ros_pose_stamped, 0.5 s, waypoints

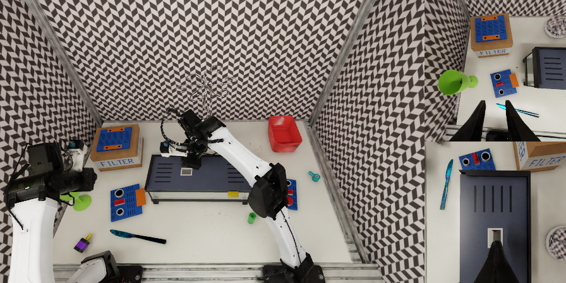R 343 69 185, 3 44 -90, 100 0 3, 0. L 244 360 266, 58 6 -81, 5 -100 -4, 30. Camera -119 -37 889, 63 0 -78, 0 -100 -1
right_pose: {position: {x: 0.3431, y: 0.0690, z: 0.1846}, orientation: {x: -0.687, y: -0.690, z: -0.171, w: 0.151}}
right_gripper: {position: 0.0000}
left_pose: {position: {x: 0.2438, y: 0.3600, z: 0.2658}, orientation: {x: -0.951, y: -0.018, z: -0.308, w: 0.027}}
left_gripper: {position: 0.0298}

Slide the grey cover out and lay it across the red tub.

right_pose: {position: {x: 0.3412, y: 0.0696, z: 0.1786}, orientation: {x: -0.688, y: -0.691, z: -0.161, w: 0.153}}
left_pose: {position: {x: 0.2364, y: 0.3483, z: 0.2643}, orientation: {x: -0.954, y: -0.003, z: -0.301, w: 0.001}}
left_gripper: {position: 0.0301}
